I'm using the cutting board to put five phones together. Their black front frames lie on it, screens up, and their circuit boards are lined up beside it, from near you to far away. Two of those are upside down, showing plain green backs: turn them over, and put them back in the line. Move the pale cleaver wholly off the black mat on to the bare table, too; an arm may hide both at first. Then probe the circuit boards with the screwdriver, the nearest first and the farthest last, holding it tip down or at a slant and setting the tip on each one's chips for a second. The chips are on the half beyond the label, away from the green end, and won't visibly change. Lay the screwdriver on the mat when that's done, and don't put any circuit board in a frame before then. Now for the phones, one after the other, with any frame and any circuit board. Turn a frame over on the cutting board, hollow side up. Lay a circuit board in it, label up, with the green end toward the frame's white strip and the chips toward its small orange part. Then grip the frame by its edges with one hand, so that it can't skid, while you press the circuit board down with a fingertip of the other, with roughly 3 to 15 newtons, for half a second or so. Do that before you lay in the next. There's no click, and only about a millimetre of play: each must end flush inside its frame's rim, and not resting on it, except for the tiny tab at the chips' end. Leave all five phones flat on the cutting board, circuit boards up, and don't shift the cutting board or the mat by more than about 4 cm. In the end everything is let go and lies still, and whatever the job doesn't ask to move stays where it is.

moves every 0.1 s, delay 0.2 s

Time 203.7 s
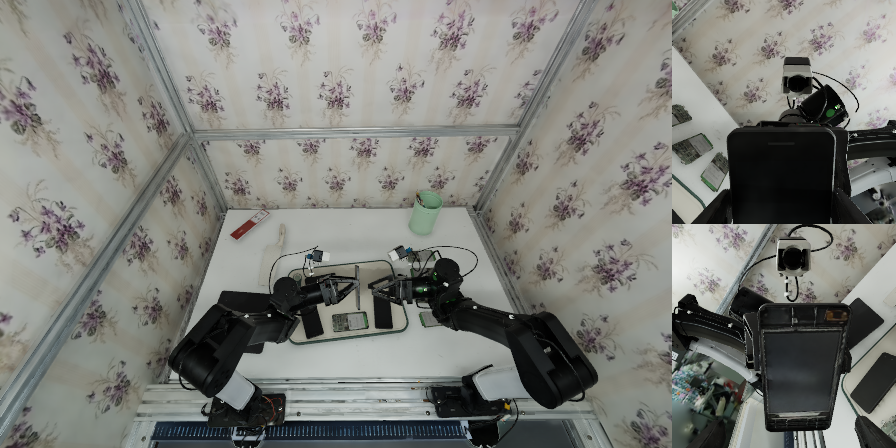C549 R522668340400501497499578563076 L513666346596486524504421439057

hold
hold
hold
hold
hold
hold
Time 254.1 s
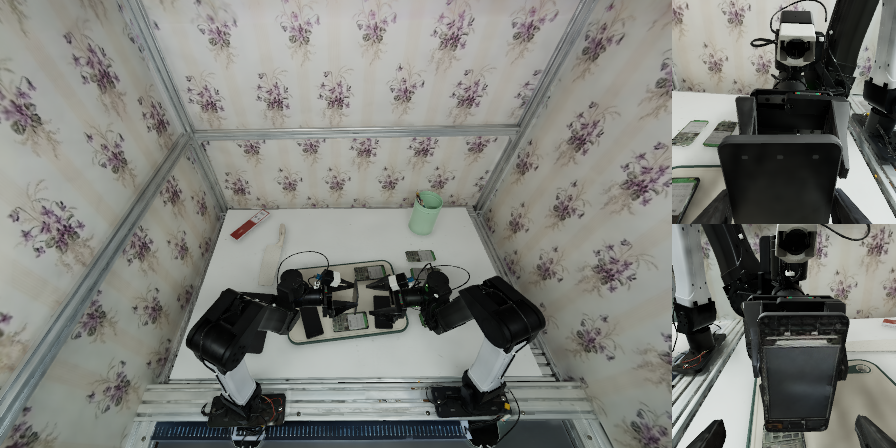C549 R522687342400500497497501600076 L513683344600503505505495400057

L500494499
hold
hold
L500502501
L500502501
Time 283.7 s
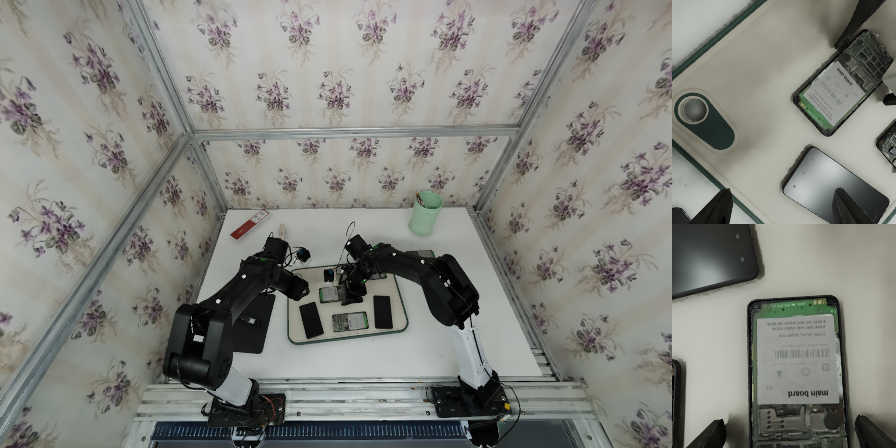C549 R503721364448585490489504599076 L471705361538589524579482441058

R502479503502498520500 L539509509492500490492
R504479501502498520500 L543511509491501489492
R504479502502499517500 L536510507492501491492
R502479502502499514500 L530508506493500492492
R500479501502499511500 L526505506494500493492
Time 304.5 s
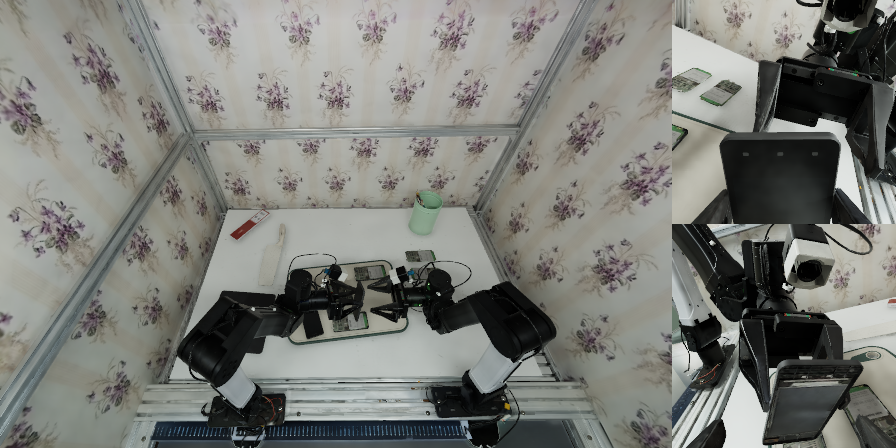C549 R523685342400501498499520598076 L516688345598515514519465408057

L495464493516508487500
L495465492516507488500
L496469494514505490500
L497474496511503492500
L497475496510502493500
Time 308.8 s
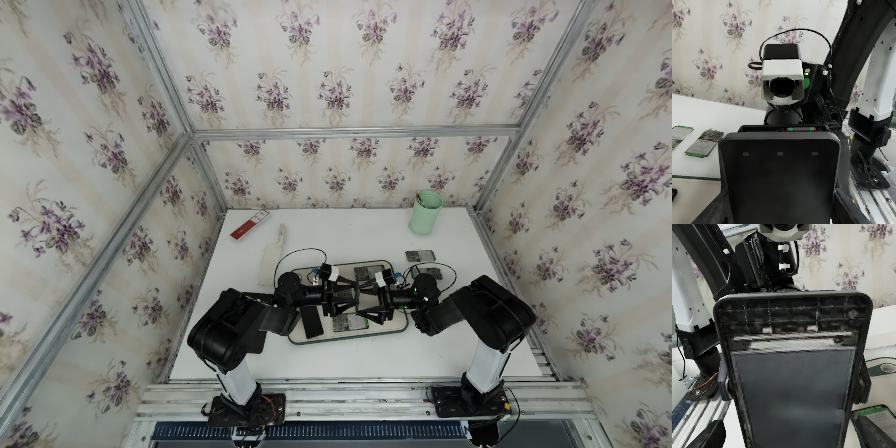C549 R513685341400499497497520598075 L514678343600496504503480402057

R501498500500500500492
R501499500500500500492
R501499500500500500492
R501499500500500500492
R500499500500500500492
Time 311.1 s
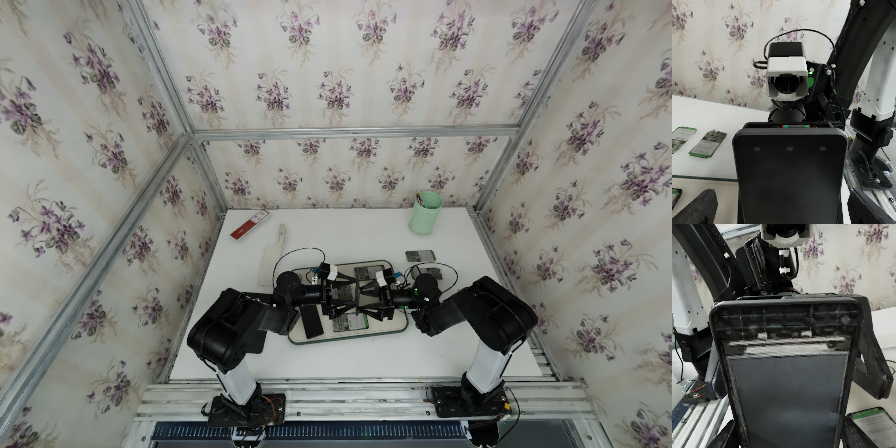C549 R513685341400499498498520598057 L513677344600496505504482402078

R508511511505498482500 L481512497491495513500
R511517514506497477500 L490523498487492519500
R513527512503496472500 L491533503484489522500
R515536507500495468500 L490536508482486524500
R518539505499495466500 L489538509482485525500
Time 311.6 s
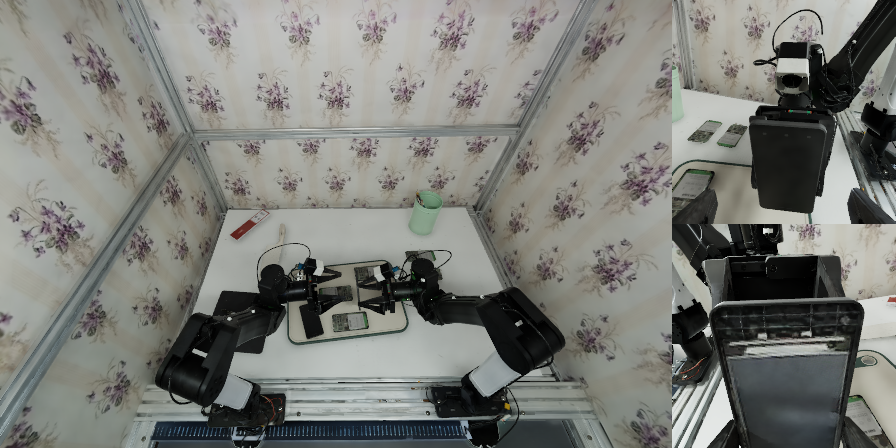C549 R515685346401516498500512599057 L503673346598506516517484403078

R520536504501495465500 L488538508482484526500
R523535502501494465500 L486537507482484526500
R524539500500494465500 L486535505483484526500
R525541499498495465500 L486533504484484526500
R524537500499495466500 L485531503485484526500
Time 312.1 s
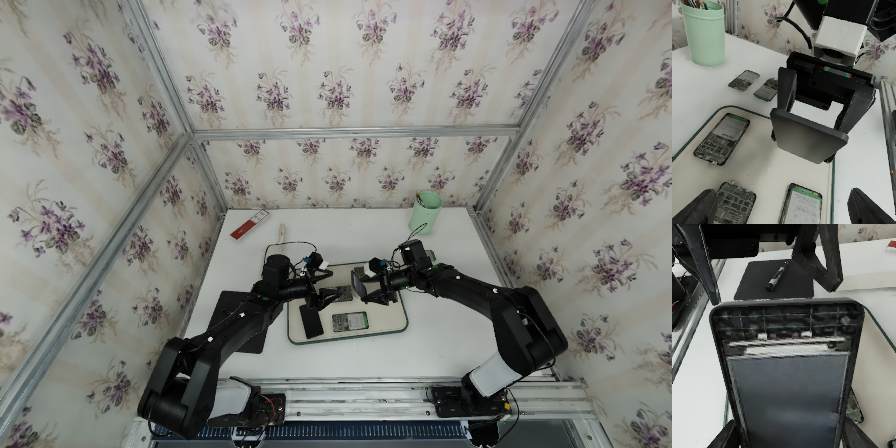C549 R519692352414550497500506600057 L499680353588535533542479412078

R523531502500494467500 L484529503485484526500
R522528503501494468500 L482527504486483526500
R521527502501493468500 L482528504486483526500
R521527501501494468500 L481531504485482526500
R521526502501494468500 L480532503484482525500
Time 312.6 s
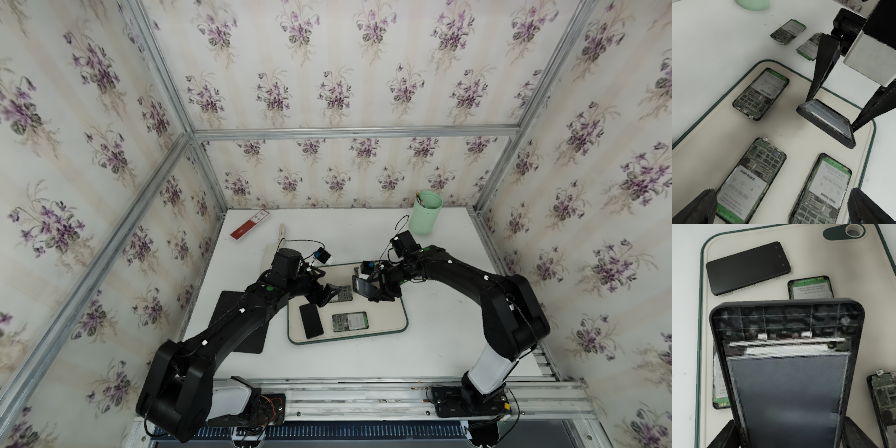C549 R525700356435576497499503600057 L495685356569559542561484423078

R522525503501494468500 L479530503484481525500
R522524504501494468500 L479528502485482524500
R523524505501494467500 L482524500487484521500
R524523504500495467500 L484522496488487517500
R523520503500495470500 L487518493491491512500
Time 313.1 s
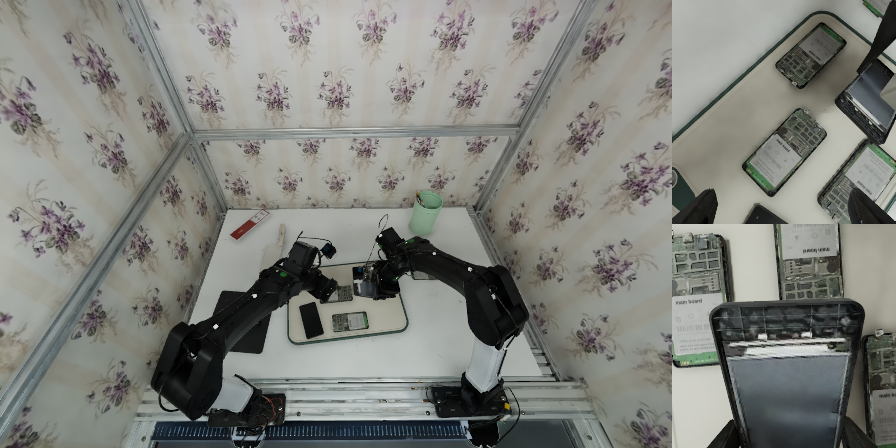C549 R530708361469595501494497600057 L491691361539581545579497439078

R523518502499495472500 L491514492492494507500
R519512498498496479500 L494511492494496505500
R515508496497497485500 L497509493495498503500
R511505493497497490500 L499508493495498502500
R507504493496497493500 L500508493495499502500
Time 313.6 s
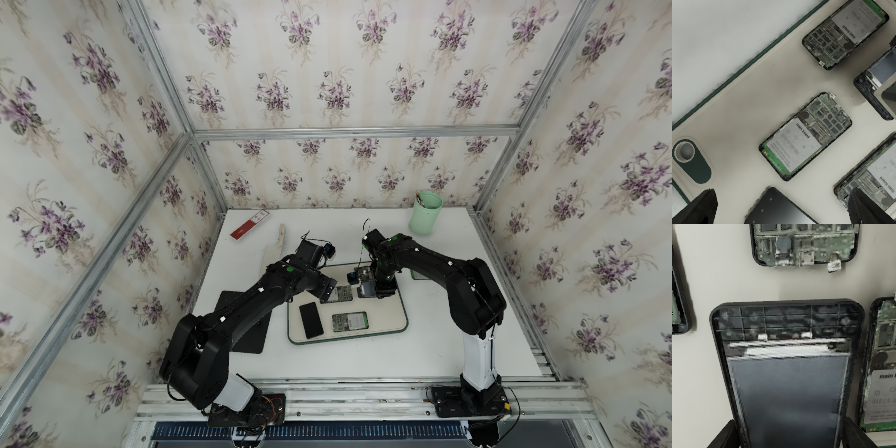C549 R535713364493600504491496599057 L488694361529585544583501444078

R505504493496497494500 L500507494496499502500
R504504492495497495500 L500505496497499501500
R503509492496497496500 L500502498
R503513493497498497500
R502513496
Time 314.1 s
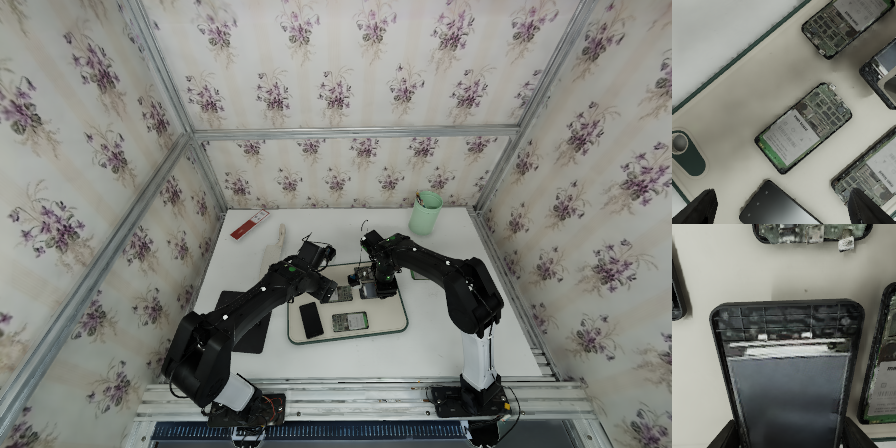C549 R537714364500600502489498599057 L487696360527587541584500445078

R502514496
R502515497
R501516498
R501516498
R500516498
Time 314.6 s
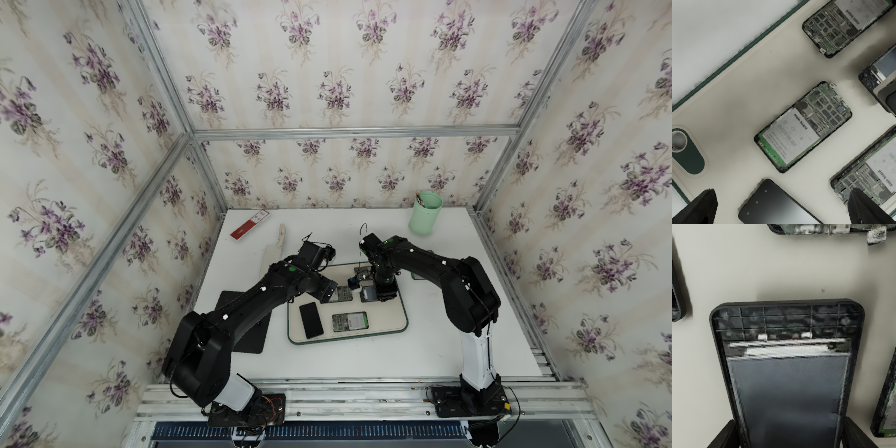C549 R537717363501600501488499599057 L487696360526588540584500446078

R501513498
R500509499
R500507499
R501506498
R501506498
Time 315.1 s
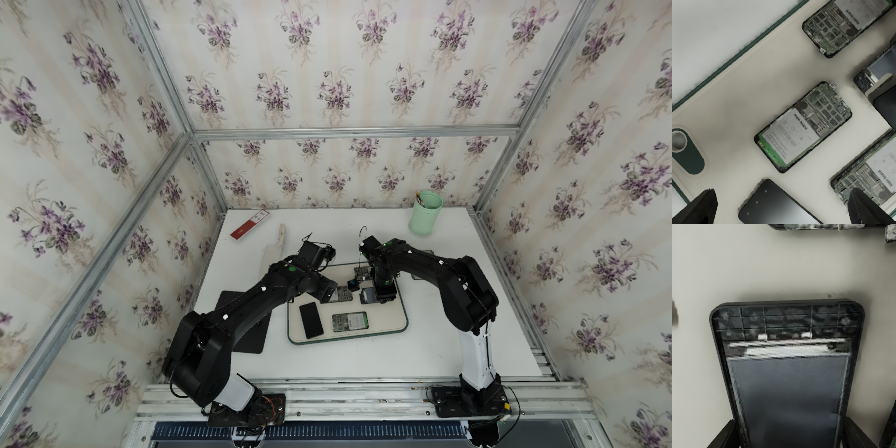C549 R537720363501600501488499599057 L487696360526588540584500446078

R501506497499500500522
R501506498499500500522
R501504498499500500514
R500502499
hold
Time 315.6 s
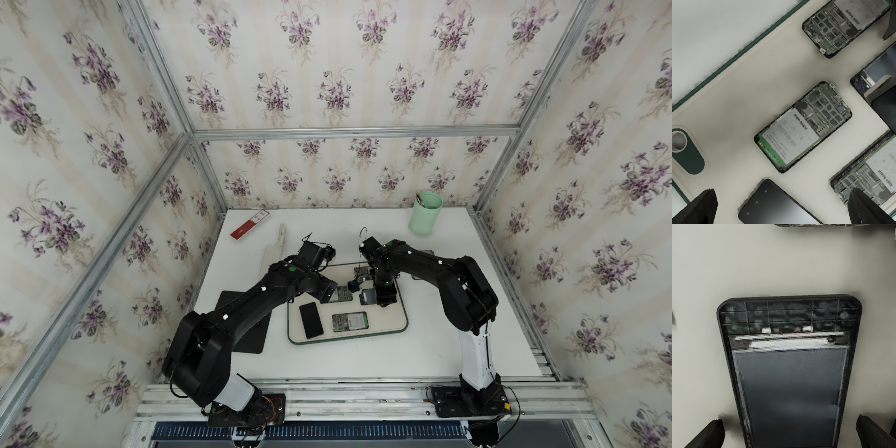C549 R537721363501600501488499599078 L487696360527588540584500446078

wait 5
R500491499
R500483499
R501467500
R500451502
R509455508501501505495
R521465511501502508495
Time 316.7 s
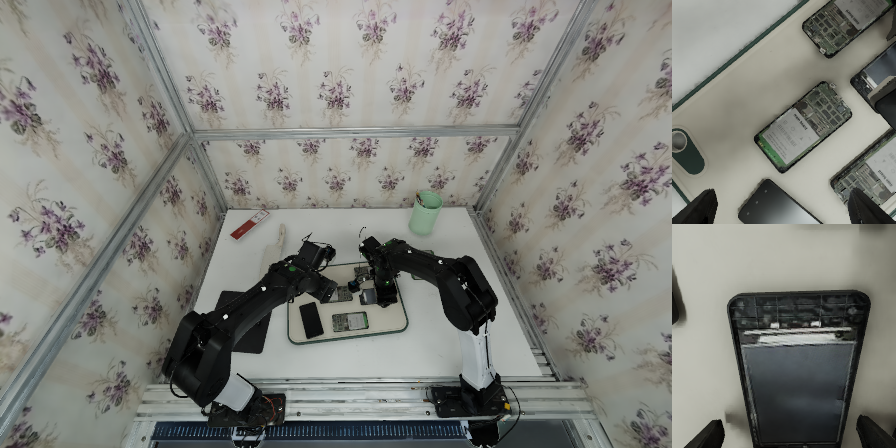C549 R537717363502600499488501599078 L487696360526588540584500446078

R534478514500503511492
R541486519500503513494
R538490520501502514500
R533490522503501516500
R530488524504500517500
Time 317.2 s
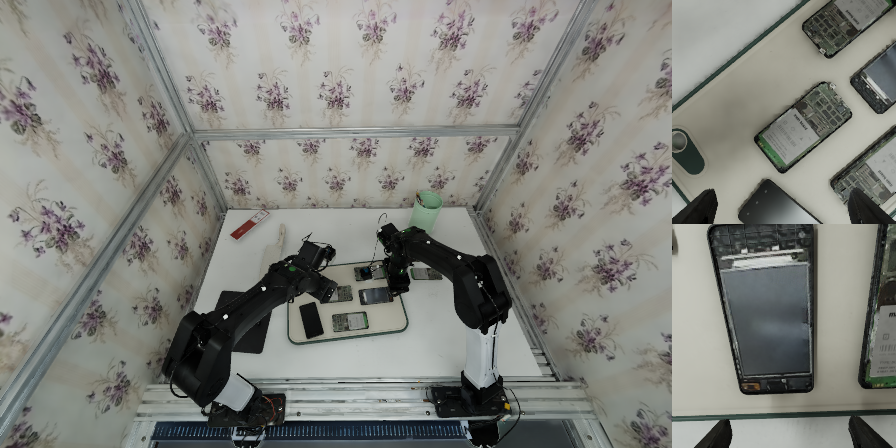C549 R550713368492600496494504600068 L487696360527587541584500446078

R530487524504500517500
R531487525504500517500
R531488526504500517500
R530489527504500517500
R518492518502499512500
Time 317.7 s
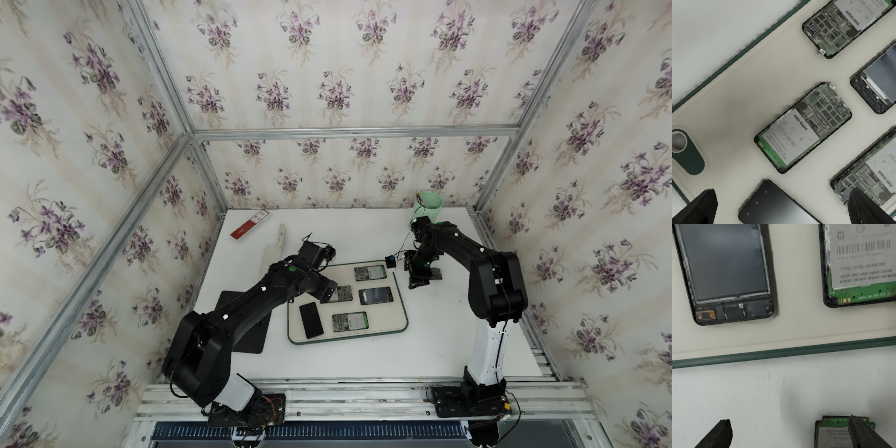C549 R565712376474596498498502600068 L488696360527587541584500446078

R515494513501499511500
R513493510500499510500
R514493511500500510500
R518493511500501509500
R515493508499501508500
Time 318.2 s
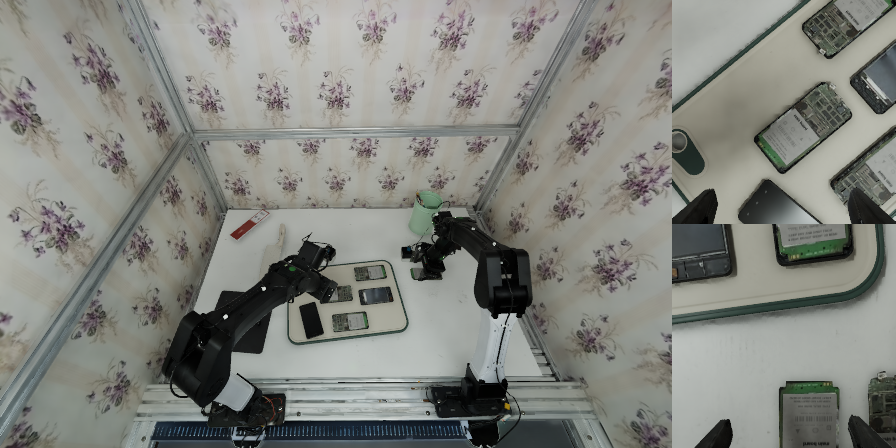C549 R573712383462592500499499600068 L488696360527587541584500446078

R509493505499500507500
R506495503499500506500
R505496502499500505500
R506498503499501504500
R507498504500501504500
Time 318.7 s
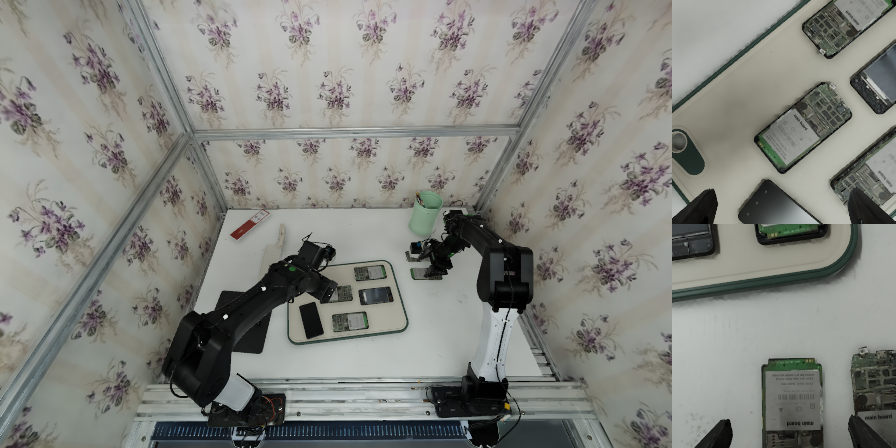C549 R577713385456590500500500600068 L488696360527587541584500446078

R508498504500501504500
R507497504500501504500
R504495504500501503500
R502494502
R501493501
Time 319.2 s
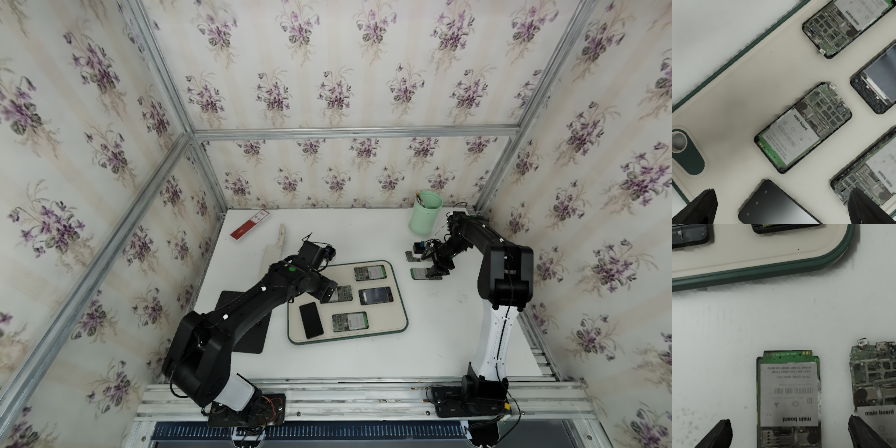C549 R580715386454589500500500600068 L488696360527587541584500446078

R501494501
R501494501
R502495501
R502497499
hold
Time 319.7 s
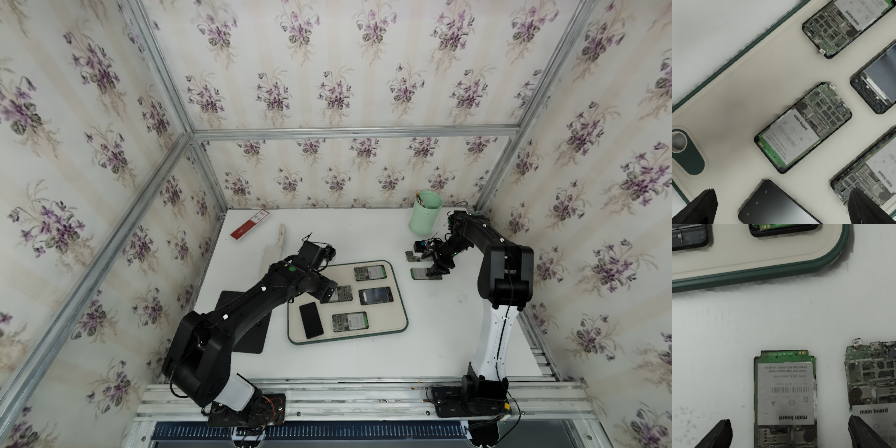C549 R580713387453588501500499600068 L488696360527587541584500446078

hold
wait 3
R499509500
R499516500
R499518500
R499521499
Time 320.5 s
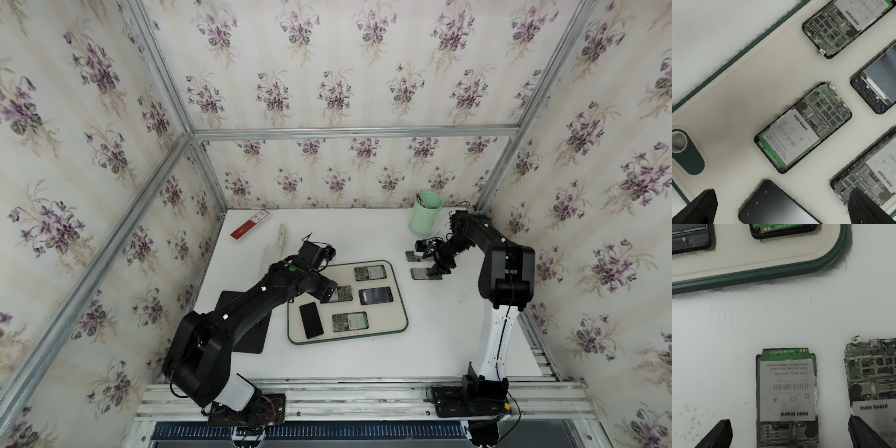C549 R580713387452588500501500600068 L488696360527587541584500446078

R498519500
R498517501
R498516502
R498515501
R499514501
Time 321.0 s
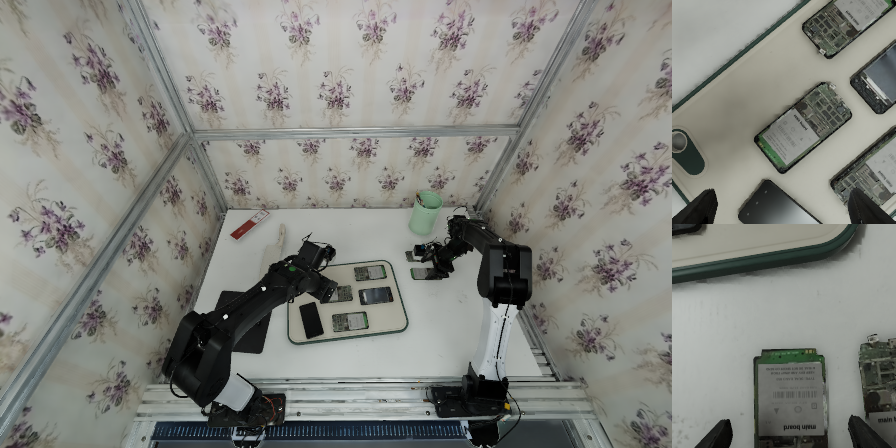C549 R580719386452588499501501600068 L488696360527587541584500446078

R498511500
R498511500
R498511500
R499510499
R498508499
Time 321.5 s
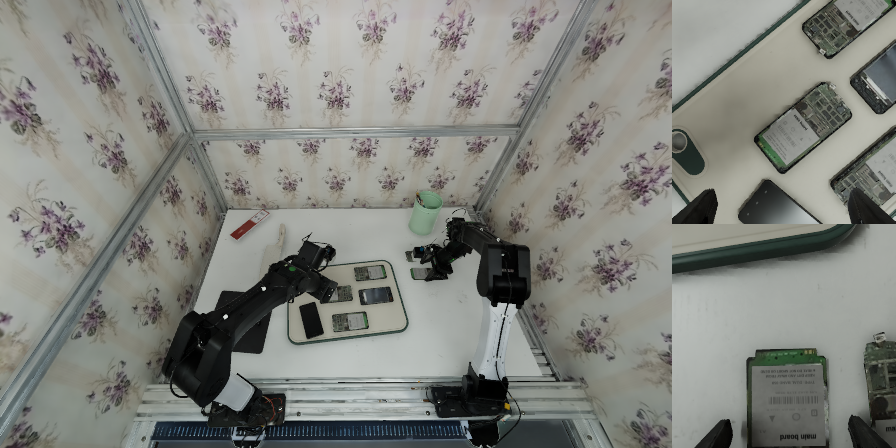C549 R580722386452588500501500600068 L488696360527587541584500446078

R498506499
R498505499
R498505499
R498505499
R499504499500501500495
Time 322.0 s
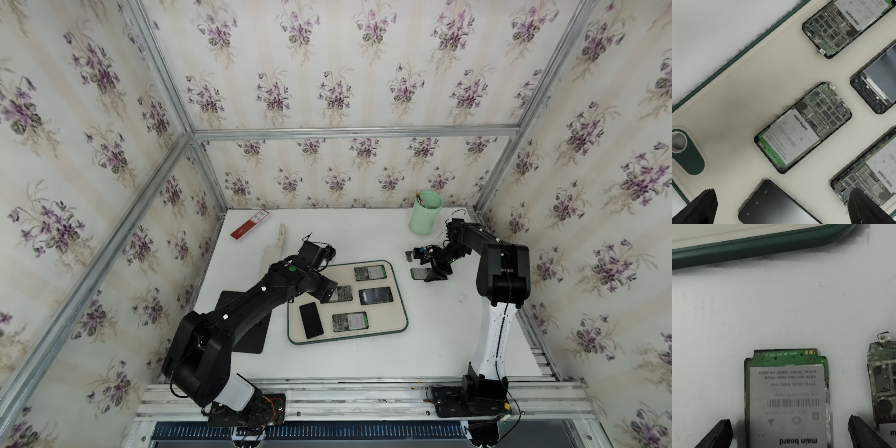C549 R580723386452588500501500600068 L488696360527587541584500446078

R500503500500501500495
R500501500500501500492
R500500501500501500492
R500500500500501500492
R501500500500501500492
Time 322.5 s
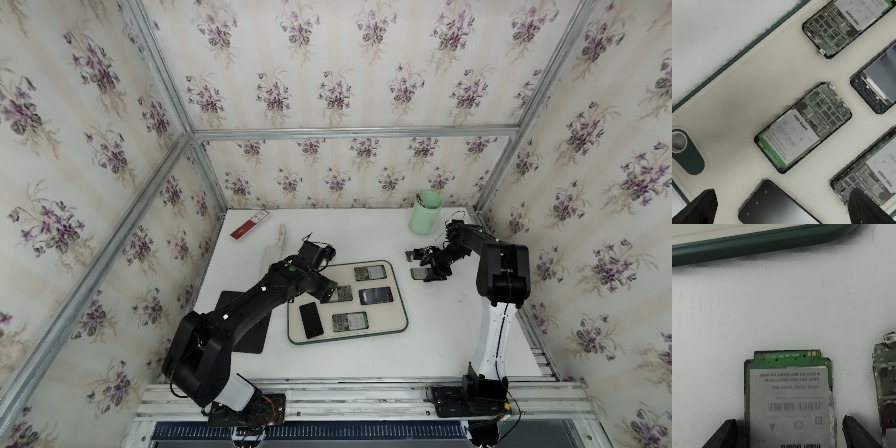C549 R580724386452588501501500600058 L488696360527587541584500446078

R501500500500500500492
R501500500500500499492
R501500500500500499492
R501500500500500499495
R502500500500500499495
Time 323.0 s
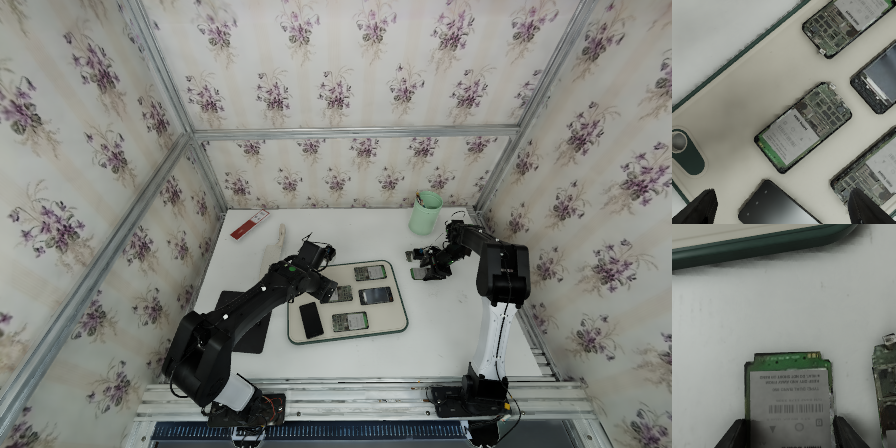C549 R579724386451587501501500600050 L488696360527587541584500446078

R501500500500500499506
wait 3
R501493500
R501485500
R501466500
R502448500
R500443501
R499445499
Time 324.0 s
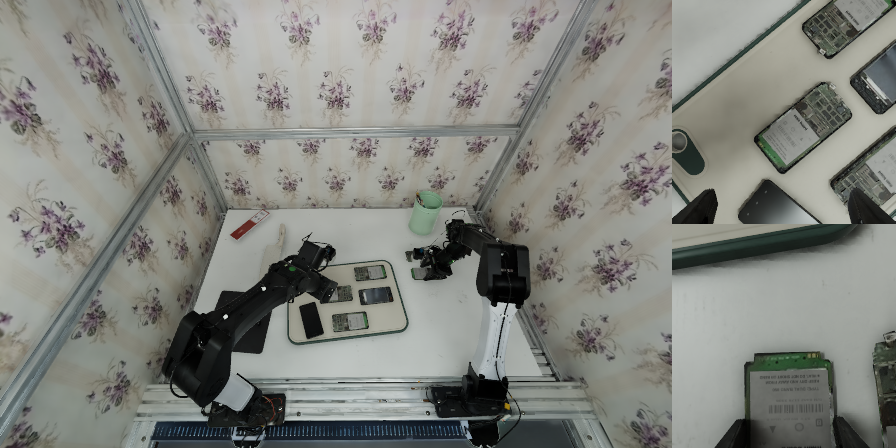C549 R580721386453588499501502600050 L488696360527587541584500446078

R498460495
R498473494
R497481495
R498482498
R495482498
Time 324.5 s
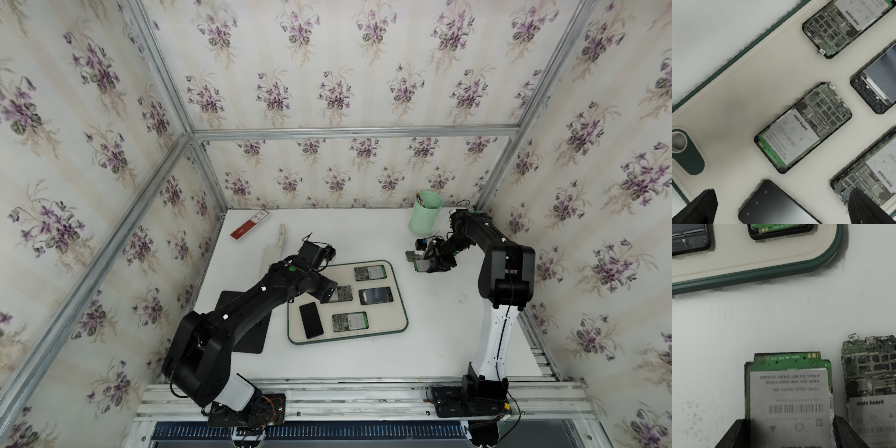C549 R580712386453588499501502600050 L488696360527587541584500446078

R492482497
R479484490503498501500
R466487483502497501500
R466491483502496501500
R463492486503497502500
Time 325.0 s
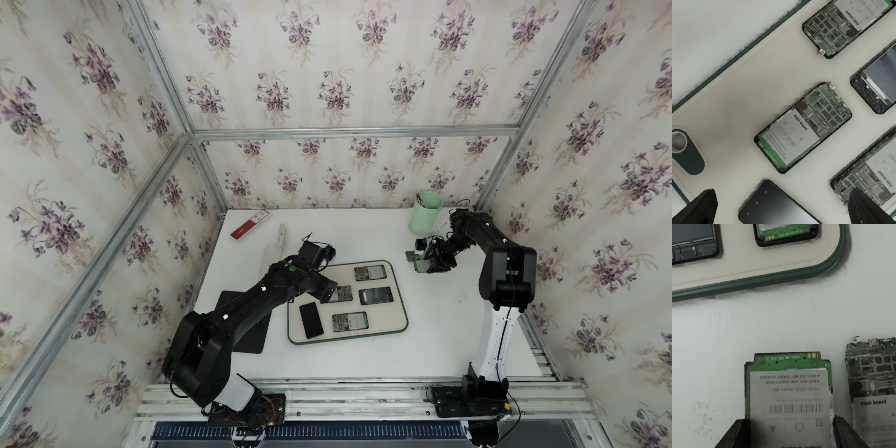C549 R578710384453588499501502600050 L488696360527587541584500446078

R465494487504498502500
R461494484504498502500
R468492491504498502500
R467491492504498502500
R466493490504499503500
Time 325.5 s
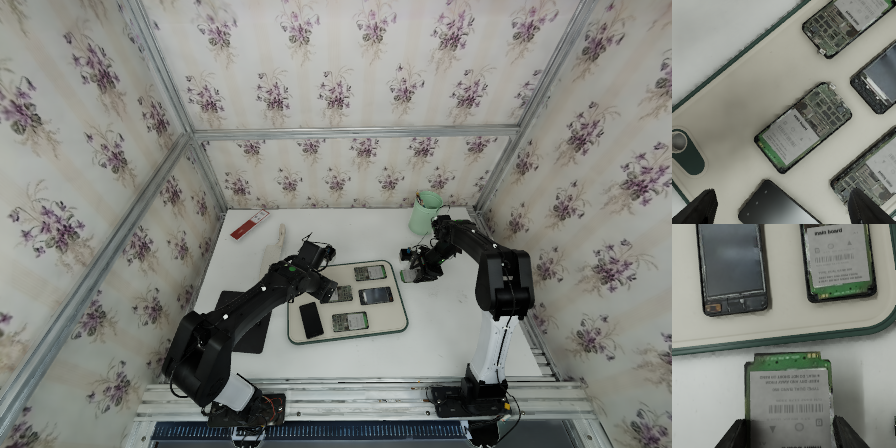C549 R564711375454588494495504600050 L488696360527587541584500446078

R461495483503498503500
R468493488503498503500
R467492491504498503500
R468493491504499503500
R467494487503499503500
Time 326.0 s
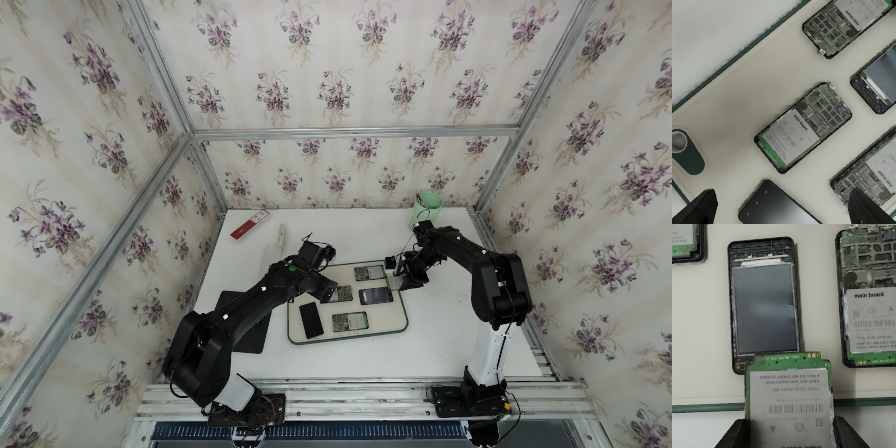C549 R551711369454589493491503600050 L488696360527587541584500446078

R467493488503498503500
R473496492504499503500
R480499496504500503500
R483501497503500503500
R485499499504500503500
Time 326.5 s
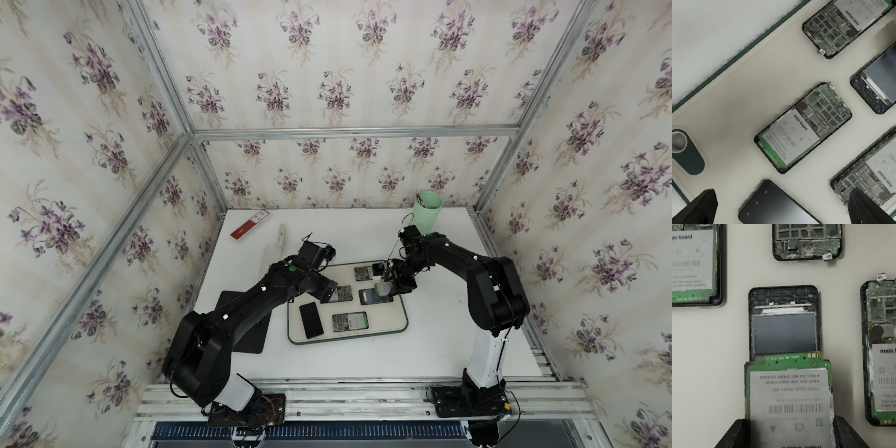C549 R542712364454589492489503599050 L488696360527587541584500446078

R486498500504499503500
R488499499503499503500
R490499501503499503500
R492502501503499503500
R493503500503499502500
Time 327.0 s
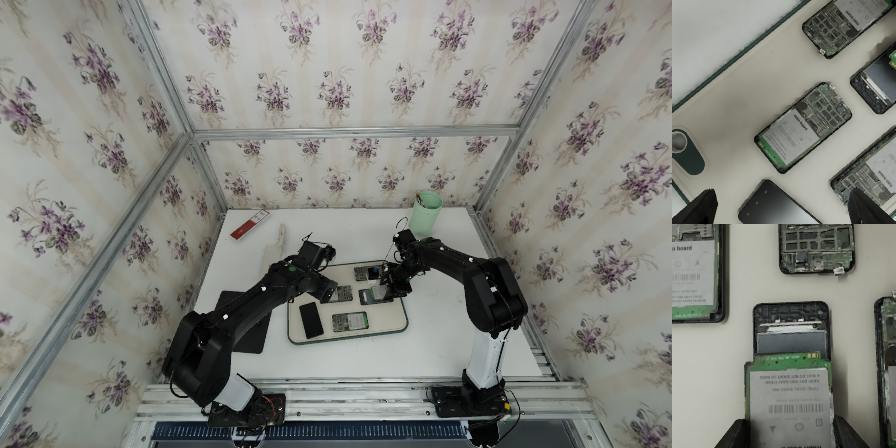C549 R538714362454588492488502599050 L488696360527587541584500446078

R493502500502499502500
R493499501502499502500
R494498502502499502500
R494498501
R494498501
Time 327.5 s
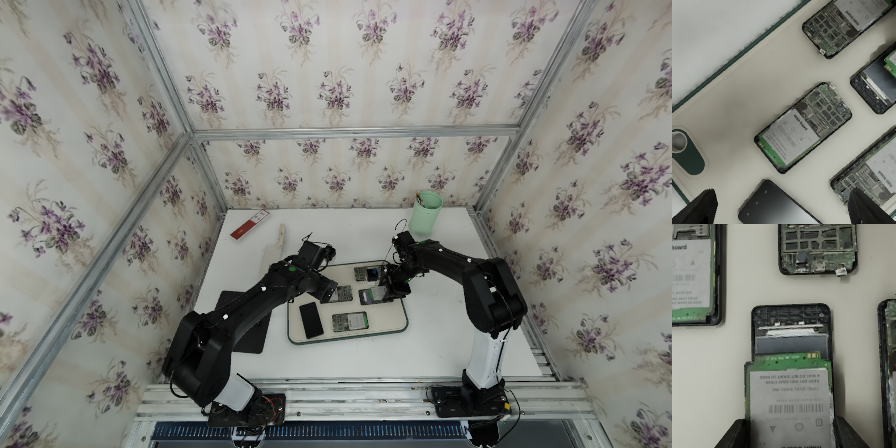C549 R538716362453588493489501599050 L488696360527587541584500446078

R495498501
R495498500
R497498500
R498499500
R499499499
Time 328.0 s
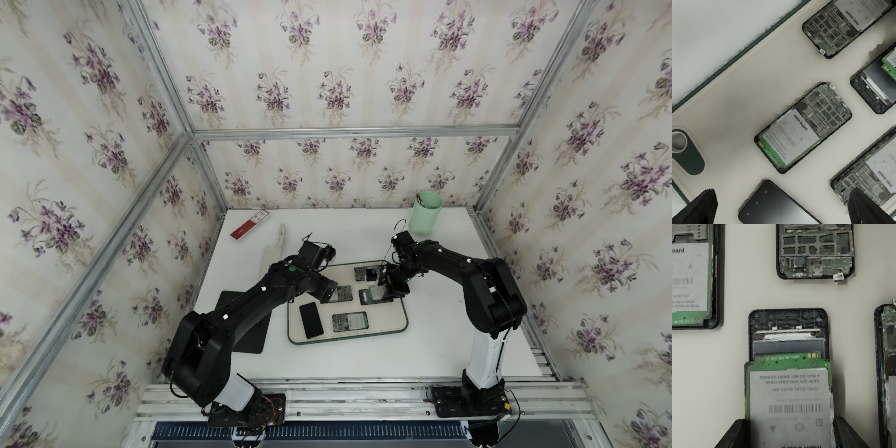C549 R537716363453588494488500599050 L488696360527587541584500446078

R499499499
R499499499
R499498499
R499498499
hold
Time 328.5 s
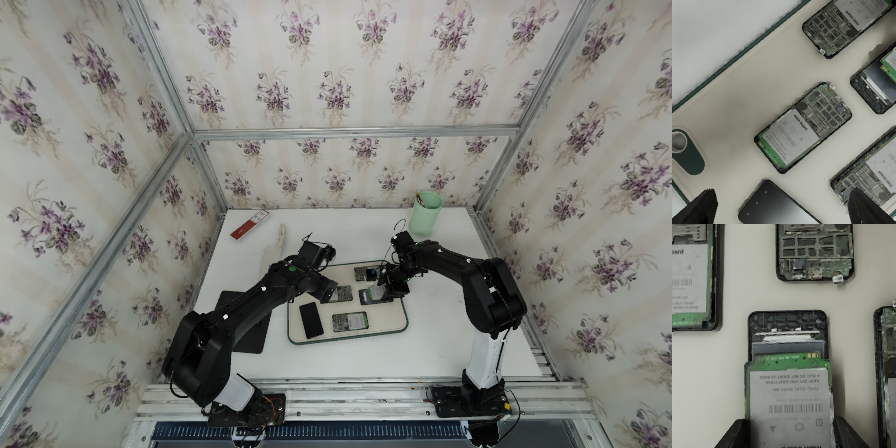C549 R537716363453588494488500599050 L488696360527587541584500446078

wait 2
R495501499
R491504499
R488505499
R491505500
R493507501
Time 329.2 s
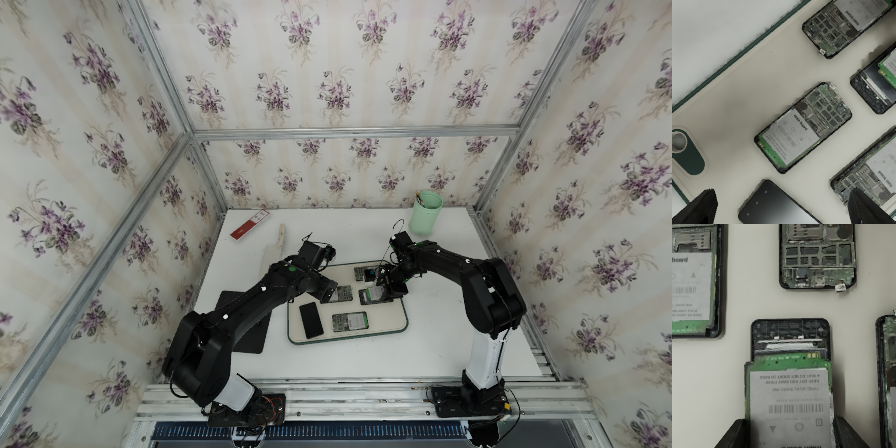C549 R535716362452587494487500599050 L488696360527587541584500446078

R494508502
R493510501
R492511500
R493512501
R497512501
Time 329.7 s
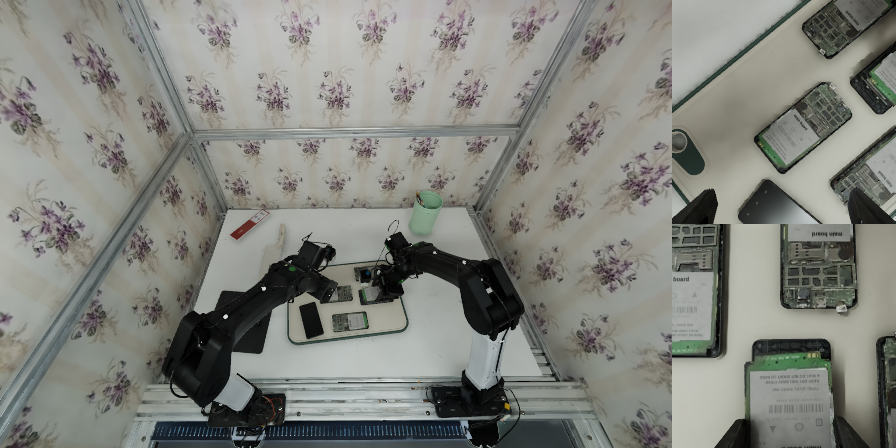C549 R531715362451587495487499599050 L488696360527587541584500446078

R500513501498502498500
R501513502498502498500
R502513501498502498500
R502512501498501498500
R502512500498501498500
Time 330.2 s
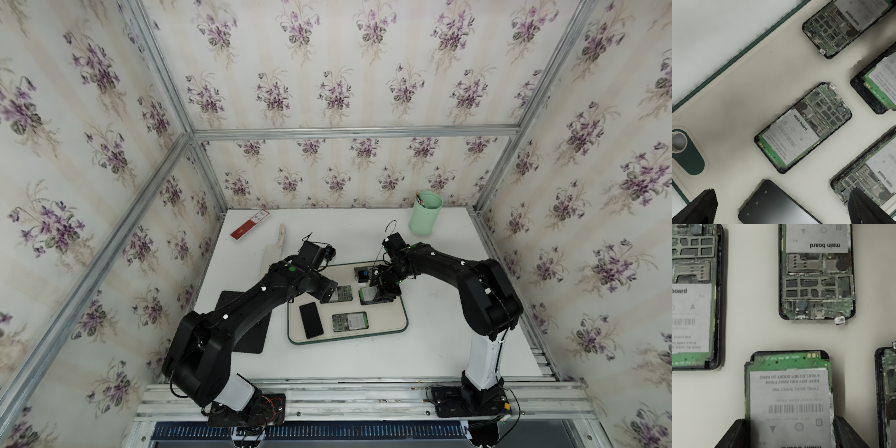C549 R530715362450587496488498599050 L488696360527587541584500446078

R502511500
R502507501
R501503501
R501501502
hold
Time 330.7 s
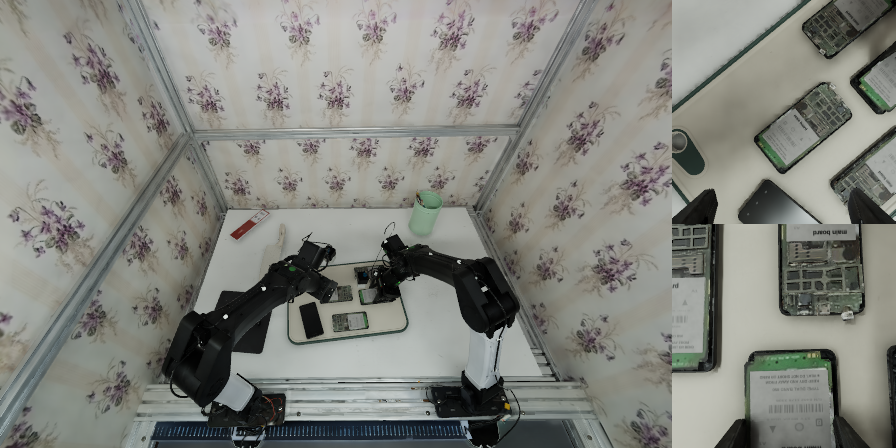C549 R530718361451587494488500599050 L488696360527587541584500446078

hold
hold
hold
hold
hold
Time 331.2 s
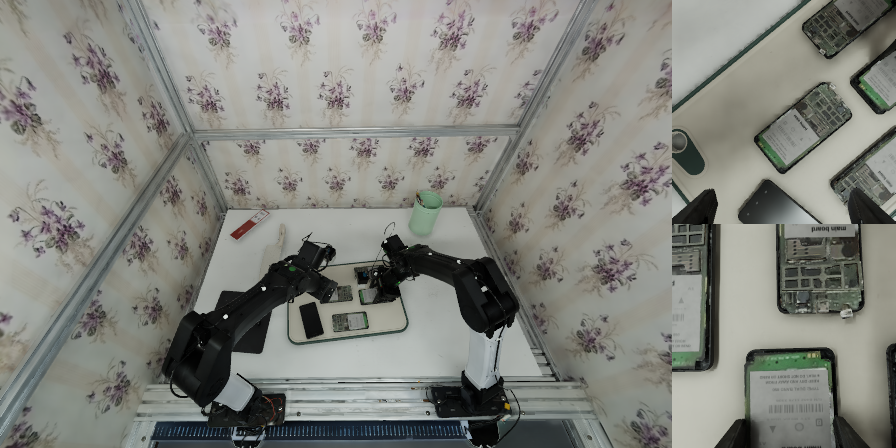C549 R530719362452587494489500599050 L488696360527587541584500446078

R500499501
hold
hold
R500499502
R499499502
R499498502
R499498502
R499498502
R499498502
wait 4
R500500500500500500519
R500500500500500500519
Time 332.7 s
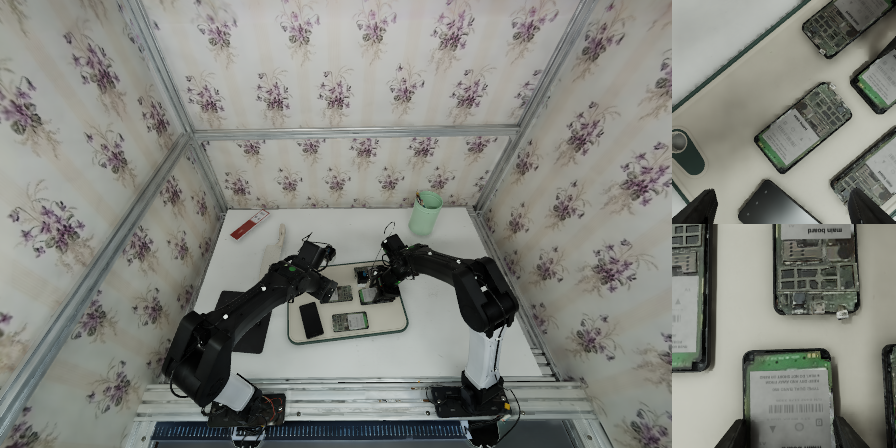C549 R530718362452587495489500599050 L488696360527587541584500446078

R500500500500500500512
hold
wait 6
R504494500499500503508
R507488501499500506508
R515488501498499513505 L507503500498501499495
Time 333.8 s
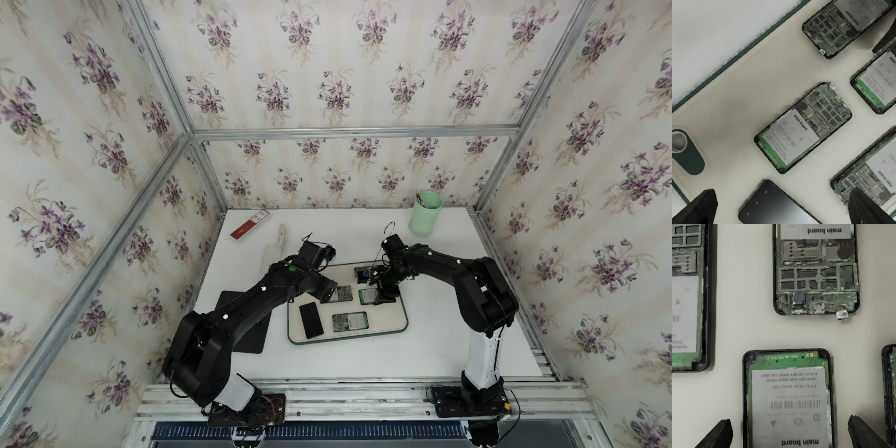C549 R530718362452587495489500599070 L488696360527587541584500446078

R523488500497499520500 L515506501496502497495
R524490498497498522500 L528511502493503494492
R520491494497497522500 L539514503491503491492
R512490493499495522500 L545514503490503489492
R506492491499495518500 L548513503490503488492
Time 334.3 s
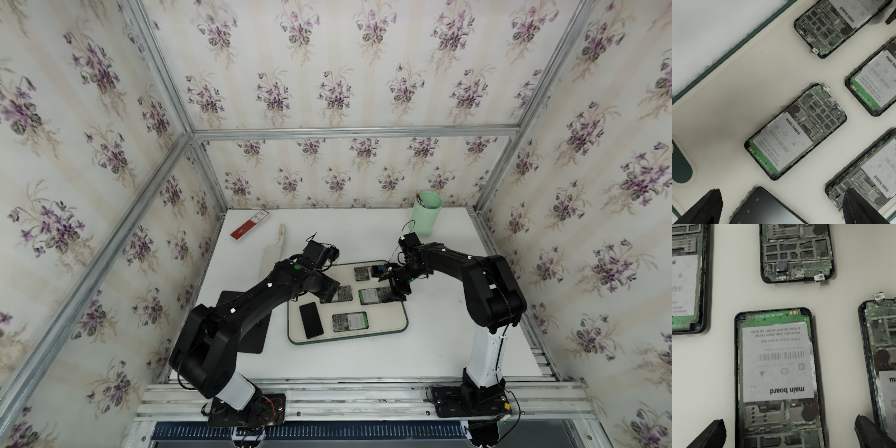C549 R540717366438578494493501600076 L493700360529589535583496444068

R503496489498496514500 L548512503489503487492
R502499488497496511500 L549512503489503487492
R501500488496497508500 L538509501491502489492
R501501488496498506500 L538509500491502489492
R500501488496499504500 L540510500490503488492
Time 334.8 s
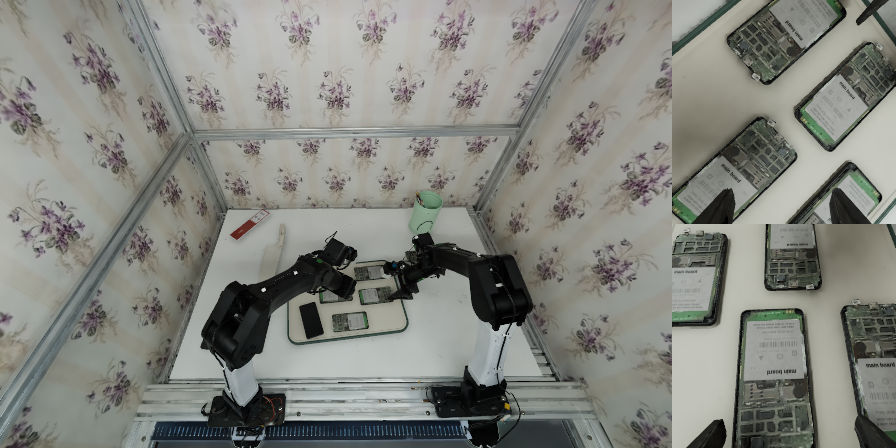C549 R542715366427568494489498599076 L510707362539589522579480442053

R499501489496499503500 L544511502489503488492
R500501489496499503500 L537510500491503490492
R500501490496499503500 L532508498491502491492
R500501491496499502500 L527505497492502492492
R501501493497500501500 L526504500493502492492
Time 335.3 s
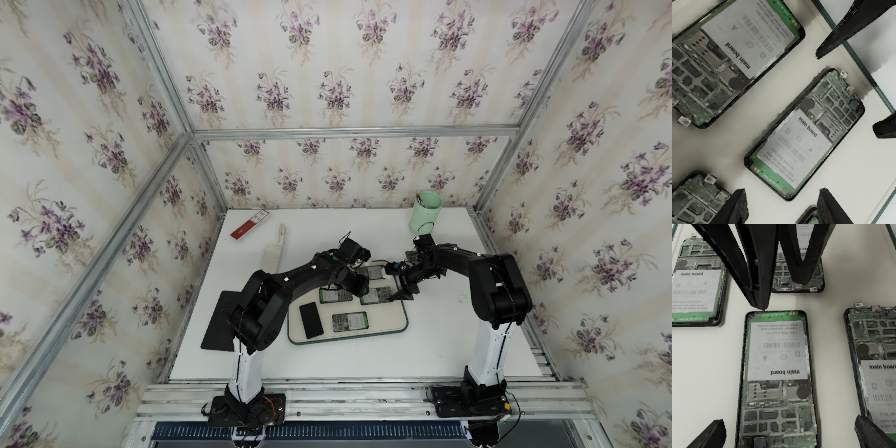C549 R542715365426567493489498599076 L521711363547587513575468443040

R500501496 L519503498494502494492
R501505498 L512502497496501495492
R500507501 L507500497497501496492
R500510501 L506500497497501497492
R500510502 L505500497497501498492
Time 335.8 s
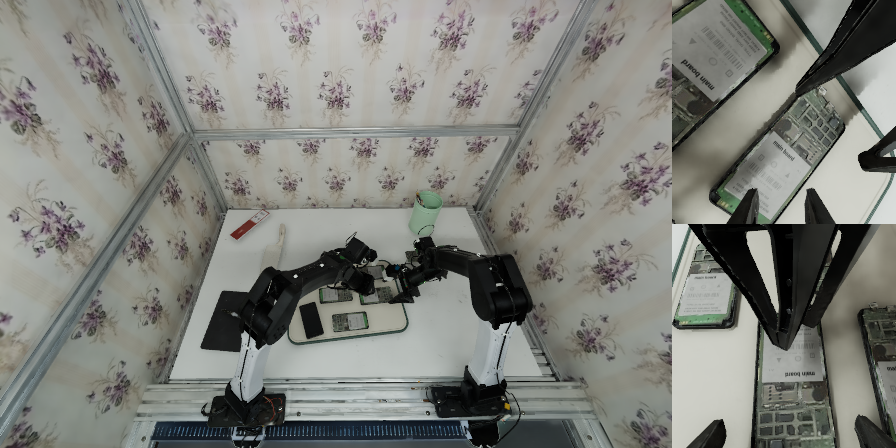C549 R542715363425565490488502599076 L528713363553585508572460444024

R500509504 L504501497497501498492
R500509505 L503501497498501499492
R500509505 L502502497498501499494
R500508505 L501501498499500500495
R499505505 L500501499499500500495
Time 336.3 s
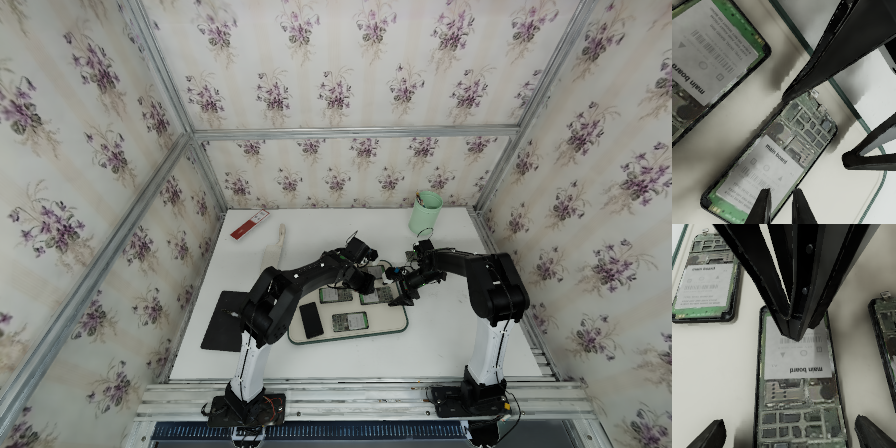C549 R542719362425565489488503599076 L529713363554584506571458444009

R499502505 L500500500500500500495
R499501505
R499501505
R499501504
R500501504 L499500500500500500506
